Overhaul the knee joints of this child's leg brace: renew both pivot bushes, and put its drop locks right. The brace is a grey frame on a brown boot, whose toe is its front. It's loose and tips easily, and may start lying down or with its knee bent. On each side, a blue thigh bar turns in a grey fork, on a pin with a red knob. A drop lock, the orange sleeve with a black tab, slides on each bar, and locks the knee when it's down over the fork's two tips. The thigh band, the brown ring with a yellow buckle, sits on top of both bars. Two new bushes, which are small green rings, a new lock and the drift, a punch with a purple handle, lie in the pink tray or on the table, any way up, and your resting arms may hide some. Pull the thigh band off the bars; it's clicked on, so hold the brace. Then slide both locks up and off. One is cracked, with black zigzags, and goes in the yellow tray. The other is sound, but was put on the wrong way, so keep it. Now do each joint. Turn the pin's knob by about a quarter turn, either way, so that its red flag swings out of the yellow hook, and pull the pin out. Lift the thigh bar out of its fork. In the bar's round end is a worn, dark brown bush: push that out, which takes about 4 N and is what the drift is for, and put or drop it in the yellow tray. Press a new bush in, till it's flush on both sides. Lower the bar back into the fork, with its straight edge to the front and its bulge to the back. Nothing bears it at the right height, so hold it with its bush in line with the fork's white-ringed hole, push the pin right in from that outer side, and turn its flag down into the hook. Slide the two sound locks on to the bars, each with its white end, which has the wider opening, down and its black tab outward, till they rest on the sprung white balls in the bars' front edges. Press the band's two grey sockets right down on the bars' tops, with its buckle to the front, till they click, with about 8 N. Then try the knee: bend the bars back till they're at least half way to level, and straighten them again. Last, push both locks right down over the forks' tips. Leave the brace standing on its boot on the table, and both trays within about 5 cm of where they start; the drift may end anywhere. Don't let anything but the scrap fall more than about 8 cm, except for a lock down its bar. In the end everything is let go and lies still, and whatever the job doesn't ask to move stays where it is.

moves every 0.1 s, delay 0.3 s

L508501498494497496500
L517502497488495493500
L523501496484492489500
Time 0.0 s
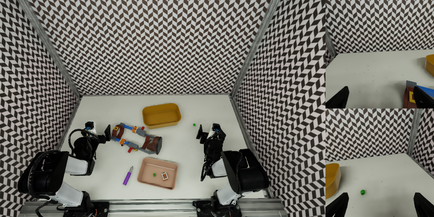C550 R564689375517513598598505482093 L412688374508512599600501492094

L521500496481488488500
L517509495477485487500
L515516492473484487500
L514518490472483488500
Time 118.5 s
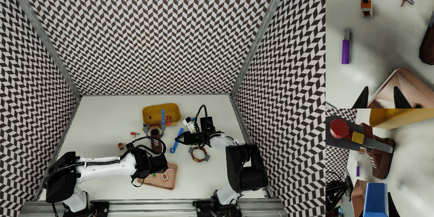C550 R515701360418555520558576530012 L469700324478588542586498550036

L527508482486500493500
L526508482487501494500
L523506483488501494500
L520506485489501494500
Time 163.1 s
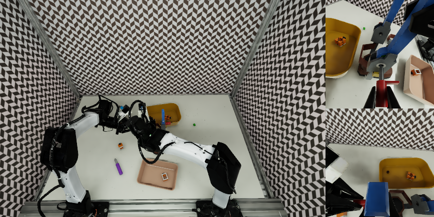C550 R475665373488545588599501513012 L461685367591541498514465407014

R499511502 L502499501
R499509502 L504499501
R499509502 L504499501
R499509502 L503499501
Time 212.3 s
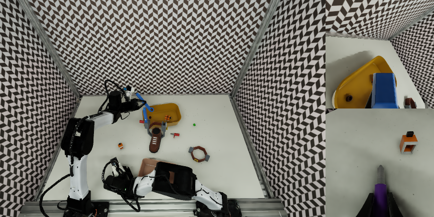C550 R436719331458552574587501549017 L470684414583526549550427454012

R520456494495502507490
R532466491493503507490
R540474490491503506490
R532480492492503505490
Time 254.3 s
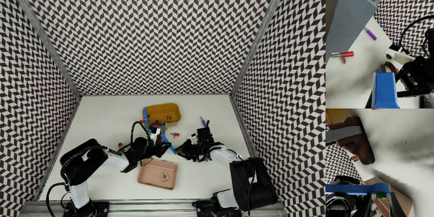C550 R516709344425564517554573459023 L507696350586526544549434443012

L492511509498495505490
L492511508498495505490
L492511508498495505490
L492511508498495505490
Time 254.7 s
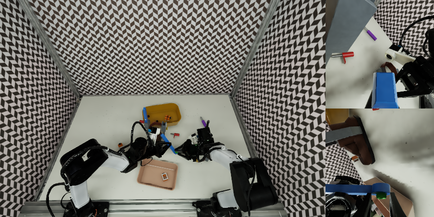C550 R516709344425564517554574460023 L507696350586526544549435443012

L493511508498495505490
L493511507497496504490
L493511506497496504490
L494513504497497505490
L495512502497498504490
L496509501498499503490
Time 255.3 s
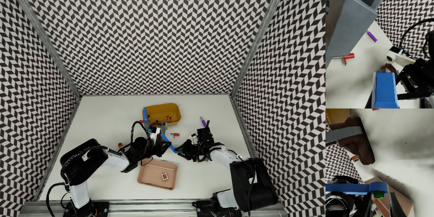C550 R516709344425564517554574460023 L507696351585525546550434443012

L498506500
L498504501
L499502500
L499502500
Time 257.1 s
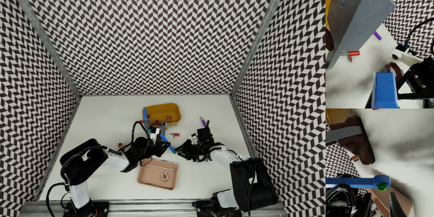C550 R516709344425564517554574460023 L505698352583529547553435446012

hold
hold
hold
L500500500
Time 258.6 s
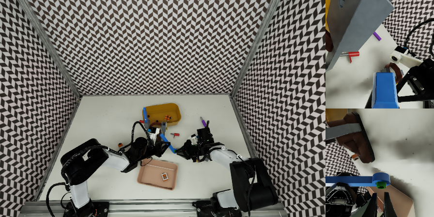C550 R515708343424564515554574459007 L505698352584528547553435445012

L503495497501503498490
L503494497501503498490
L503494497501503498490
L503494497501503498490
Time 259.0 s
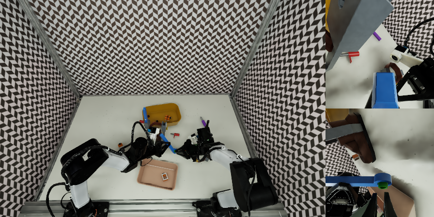C550 R515708344424563516554574459007 L506698352584528547553435445012

L504493496501503498490
L505491495501504497490
R500501501 L506490494501505496490
L507487493501505495490
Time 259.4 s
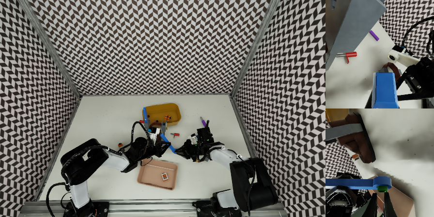C550 R515708344424564516554574460007 L506697351585527546551435444012

R501501502501501499500 L508485492502506494490
R501501501 L508485492502506494490
R501501502 L509482492502506494490
R502502503 L510480491502507493490
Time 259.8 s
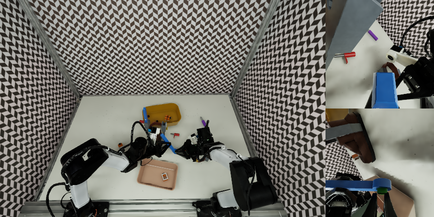C550 R515708344424563515554574459007 L506697351586526545550435443012

R502502503 L512478490502507492490
R502502503 L513476488503508491490
R502502504502501498500 L513474488503508491490
R502502504502501498500 L513474488503508491490
R502502504502501498500 L513475488503508491490
R502502504502501498500 L513475488503508491490
R502502504 L513474488503508491490
R502502503 L513475488503508491490
R502502503 L513475488503508491490
R502502503 L512476489503508492490
R502502503 L511477490503507492490
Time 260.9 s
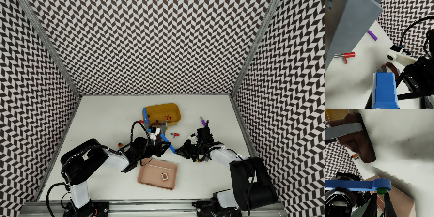C550 R515708344424563515554574460007 L506697351586526544549434443012

R502502503 L511477490503507492490
R502502503 L510479492502506493490
R502503503 L509480492502505493490
R502503503 L509480492502505493490
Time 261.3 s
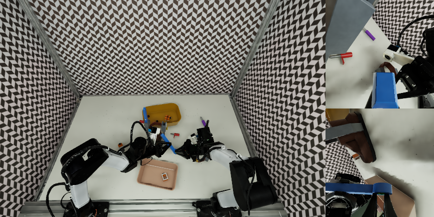C550 R515708344424563515553574460007 L507696350587524543547434441012

R506497498 L504488498501501497490
R510492493501500499500 L500496503500498500490
R512490491503498498528 L496503507499495503490
R513491491505496498528 L491513511498491507490
R512494493507494497515 L489515514497490508490
R510496494509492496500 L487515516498489508490
R506493496512489497500 L485517518497489509490
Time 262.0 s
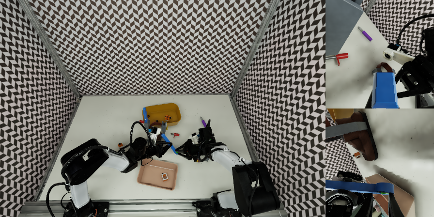C550 R516706343424562516554576463019 L508694349588522541545433440012

R505491498513488497500 L483521520497488510490
R505491501515487497500 L482522521497487511490
R505490503516486497500 L481524522497487511490
R505492506517484497500 L481519521498485514490
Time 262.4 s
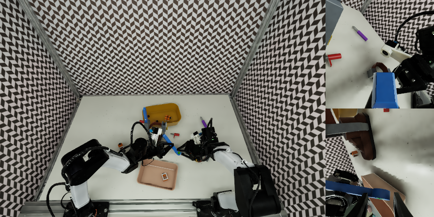C550 R519705343425564518559576473034 L510693347590519539541432439012

R504493508518482497500 L481513519498484517490
R503495511519481497500 L481503517499484519490
R502494511519480497500 L480497515500484520490
R501494513519480498500 L479495512500483523490
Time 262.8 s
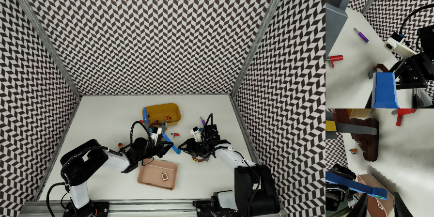C550 R522703348427565521566575497034 L509692349589520542544433440012

R500495512519480499500 L478492509500483524490
R498496507514484501500 L478504508498484524490
R497496506513485501500 L475506509497483525490
R496495508513486501500 L474509509496482527490
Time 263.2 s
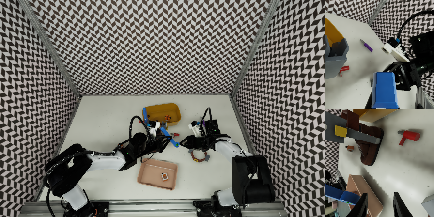C550 R523702354428565523569569520034 L507681352583522550552438441012

R497494511513486502500 L473505508497483528490
R497494512514486502500 L472495508498482527490
R497495513514486502500 L471493510499481528490
R496495513514486502500 L471495510499481528490
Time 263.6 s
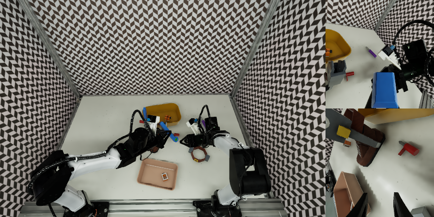C550 R524703359428566522568560542034 L506668353575528560564446445012

R496496514515485502500 L471498512499481530490
R496497516517484501500 L469498514499479532490
R496496512514486502500 L471504514499481531490
R495498513516485502500 L475513520499480532490
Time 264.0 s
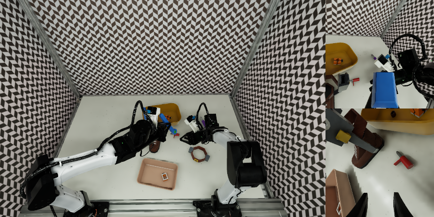C550 R524704365427565523564551558034 L505654355565532569574455450012

R495499514517483501500 L478527525497479536490
R494500513516484501500 L482539527496480535490
R494499509514485502500 L482542524496483533490
R493498505512487503500 L479543521497485530490
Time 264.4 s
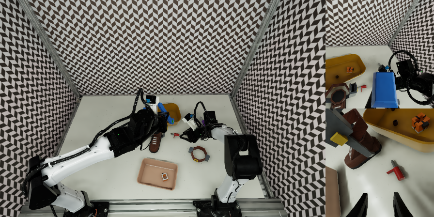C550 R523705371427564524557538573034 L503639358553534578584465459012

R493498504511488503500 L480539521498485527490
R492499504511487503500 L482539521498486525490
R492500503511487503500 L484540520498487524490
R492500502510488503500 L483541518498488523490
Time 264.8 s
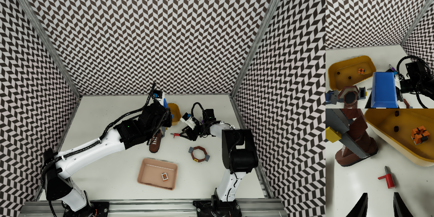C550 R522707376426563524548523585034 L504640365539540583592477467012

R492499500508489504500 L482540516497489522490
R492498499507490504500 L480539513497490520490
R491498499507490504500 L480538511497490518490
R491499498507490504500 L480538510497491517490
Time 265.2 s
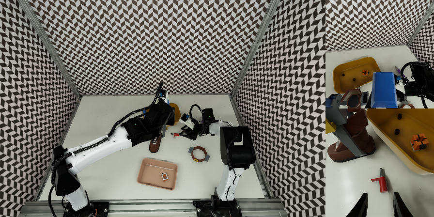C550 R522709378426563525540511591034 L505643369533541585594484471012

R491500498507490504500 L481541509497491517490
R492499497504492504500 L482542509497491517490
R492496495502494505500 L482543508496491518490
R493494494499496506500 L482541507496491518490
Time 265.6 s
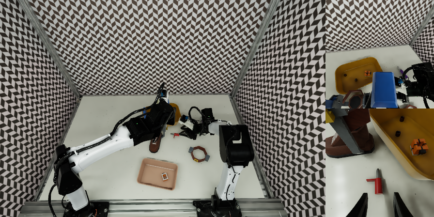C550 R521710380426562525533502594034 L505644370531541586595486472012

R492494493498496506500 L481540507496492518490
R492494493497497506500 L481539506496492517490
R493495492497497506500 L481538506496492517490
R493496493496498506500 L482536505496493516490
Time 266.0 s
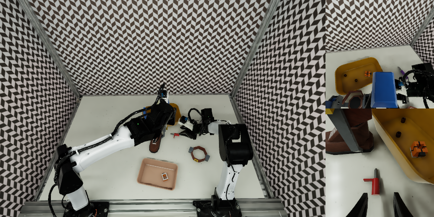C550 R521711381425561526530496595034 L505645370530541586595486473012

R495497494496498504500 L484528503497494513490
R497499495496499503500 L487516500498496510490
R498500496497500501500 L491505499499497505490
R499501497 L495500499
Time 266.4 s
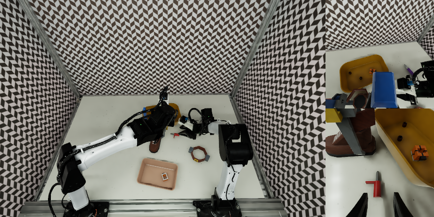C550 R520710380423559525528497596034 L504651372525544586597492476012

R500502498 L498498499
R501502498 L500497500
R501502499 L501496500
R501501499 L502496500
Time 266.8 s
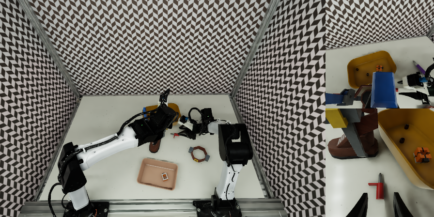C550 R519709379421557522527500596034 L500655372517548586598501480012

R501502499 L502496500
L502496500
R501502499 L502496500
L501496500
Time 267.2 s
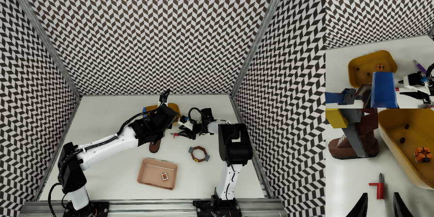C550 R519709379421558522527500596034 L500656372517548586598501480012

L501496500
L502496500
L501496500
L501497500
hold
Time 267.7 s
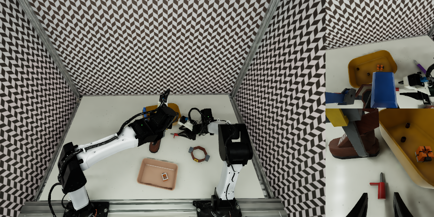C550 R519710379421558522527501596034 L500656372517548586598501480012

hold
R498507502 L500502500
R496514503 L499505500
R494520504 L499505500
R494524504 L498506500
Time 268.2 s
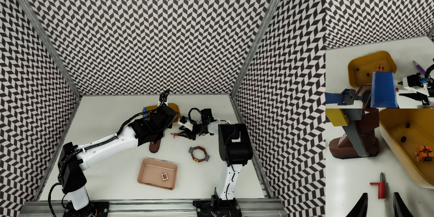C550 R519710379421558522527501596034 L500655372517548586598500480012

R495521505 L498506500
R496517506 L498505499
R496513506 L498506499
R496513505 L498506499
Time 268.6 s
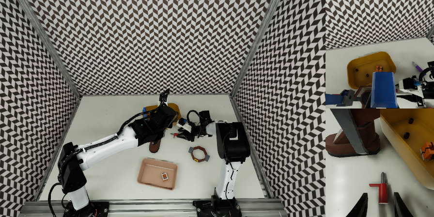C550 R518714378421558521527502596034 L501655372517547586598499480012

R497510504 L498505499
R499507504 L498501499
R500505503 L499498499
R500504503 L499497499
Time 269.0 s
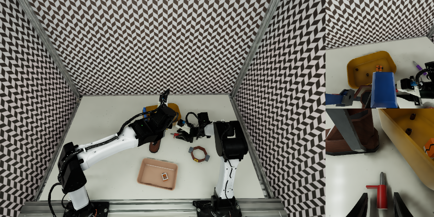C550 R516719379421558522527501596034 L500656372517548586598500480012

R500504502 L499497500
R500504502 L499497500
R500504501501500499466 L499496500
R500502501501500499466 L499496500
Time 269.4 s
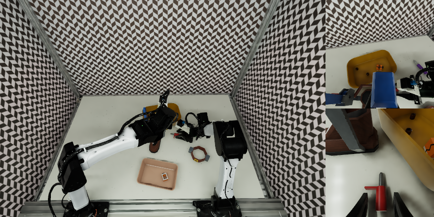C550 R516719380421558522527501596034 L500657372517548586598500480012

R500501501501500500485 L499497500
R500501500500499500487
R500501499500499500487
R500501499500499500487
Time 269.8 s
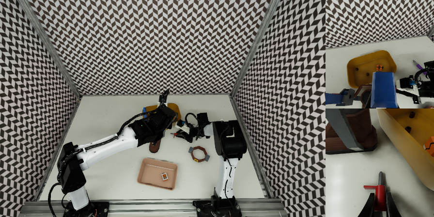C550 R516720380422558523528500596014 L500656372518548586598500480012

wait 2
R501491499
R502481500499500501490
R503469498496500502490
R505456497495499504490
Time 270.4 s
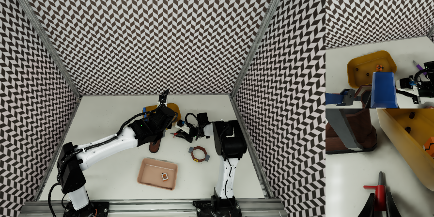C550 R516720380422558523527499596014 L500656372518548586598499480012

R507444493494498506490
R509436490493498509490
R509445488493498509490
R507447482490498511490
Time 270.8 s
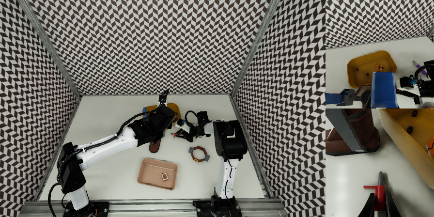C550 R517717379422560518527505596014 L500656372518548586598499480012

R506446478489497512490
R505448479490498512490
R499446481491498513490
R494449481492498513490
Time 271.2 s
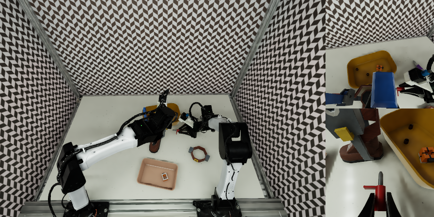C550 R519705377419557513525515596014 L500656372518548586598499480012

R492454484493498512490
R489459488495499511490
R486463492496500510490
R486466494497500509490
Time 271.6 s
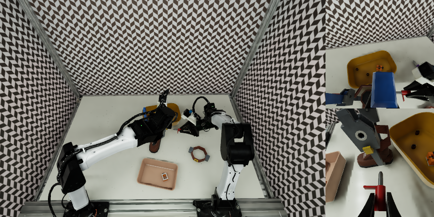C550 R520696373415552506522527594014 L500656372518548586598499480012

R487468496498500508490
R488470497500500507490
R489472499501501506490
R488473500502501506490
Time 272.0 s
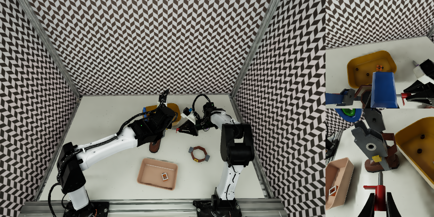C550 R517693371412548502521533592014 L500656372518548586598499480012

R487474501503500506490
R489476500503500505490
R492478499502500505490
R495478499503500505490
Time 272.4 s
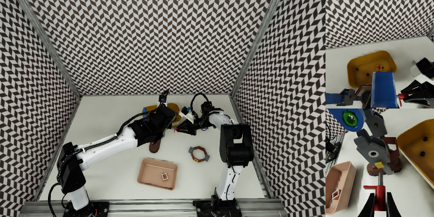C550 R514691371412547502521536591014 L500656372518548586598500480012

R497478499503500505490
R497478498503500505490
R497478498503500505490
R497480498503500504490
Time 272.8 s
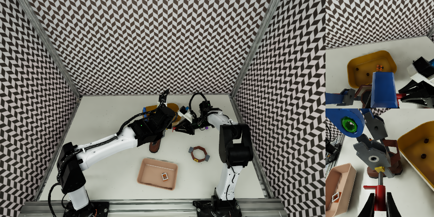C550 R513691372411546501521536591014 L500656372518548586598500480012

R498487499502500503490
R499495499
hold
R500502500
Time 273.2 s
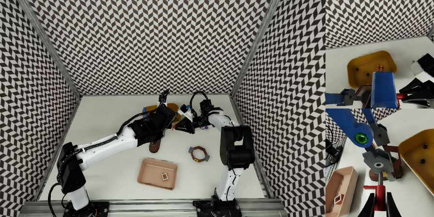C550 R512686372410544503520534592014 L500656372518548586598500480012

R500502500
R500503500
R500503500
R500503500
R500503500
R500503499
R500503499
R500502500
R501501500
hold
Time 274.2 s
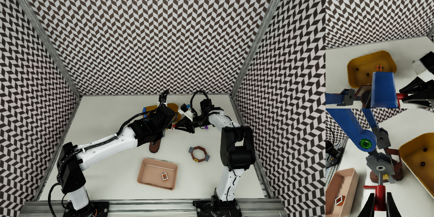C550 R512685371409542503519534592014 L500656372518548586598500480012

R498501501 L500503500
R496501501500501500490 L500505500
R494501502 L500507500
R494500502500501501490 L500510500
R496498503 L500513500
R499497503 L500517500
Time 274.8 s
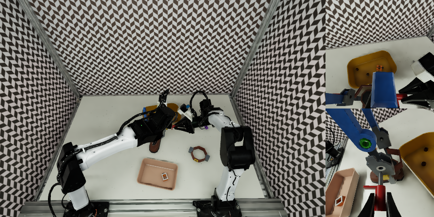C550 R511685371409542503519535592014 L500656372518548586598500480012

R500497502 L500520501
R500497501 L501521501
R500497501 L501523501
R500497500 L501524501
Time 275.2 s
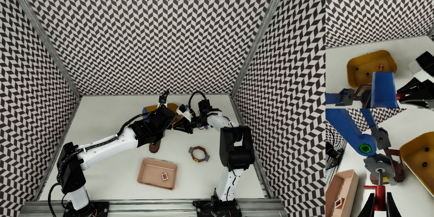C550 R510686372409542503520536591014 L500658372518548586598500480012

R500497500 L501520501
R500497500 L501519501
R500497500 L501519501
R500497500 L501519500
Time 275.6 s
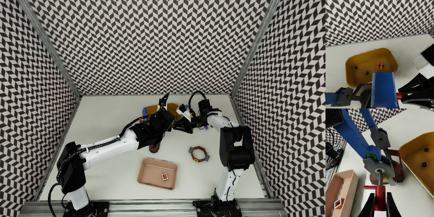C550 R510686372409542503520536591014 L500662372518548586598500480012

R500497500 L502519498
R500498500 L503520497
L503520497
R499500500 L502518497
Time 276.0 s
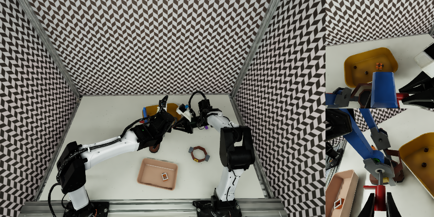C550 R510686372409542503520535591014 L500664373518547586598499480012

R498500500 L502517498
R497500500 L502516498
R496500500 L502516498
R497500500 L501516498
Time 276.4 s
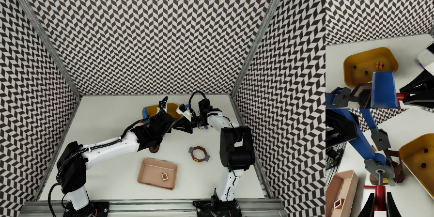C550 R510685372409542504520535592014 L500665373518547587598499480012

L501515498
L502512499
L502507499
L501503500
